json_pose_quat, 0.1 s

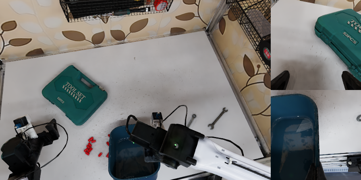R 161 -86 150, 2 7 -100, -16 -99 -7, 3. L 361 332 52, 85 -5 -53, 4 -99 16, 94. Camera 136 -1 774, 39 -9 -92, -21 -98 1
{"right": {"position": [0.161, -0.086, 0.150], "rotation": [0.033, -0.996, 0.078, -0.005], "gripper": 0.003}, "left": {"position": [0.361, 0.332, 0.052], "rotation": [0.058, 0.873, 0.056, 0.481], "gripper": 0.094}}

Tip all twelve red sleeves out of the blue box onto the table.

{"right": {"position": [0.192, -0.114, 0.136], "rotation": [0.033, -0.991, 0.045, -0.120], "gripper": 0.000}, "left": {"position": [0.361, 0.332, 0.053]}}
